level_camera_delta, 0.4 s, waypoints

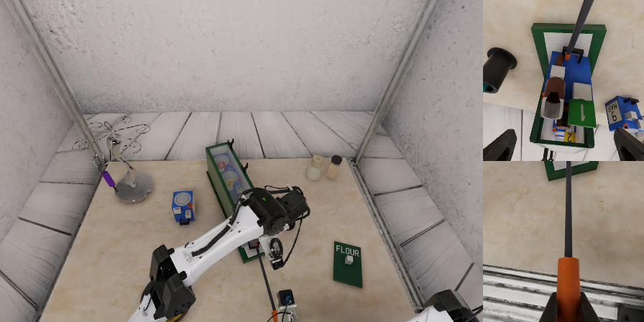R 109 740 140, -14 82 56, 99 7 15, 20. L 62 694 395, -9 89 45, -92 10 -37, 94. Camera 863, 1 72 69, 100 -2 0

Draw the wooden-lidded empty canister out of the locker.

R513465502499498494480 L501496501501500499500
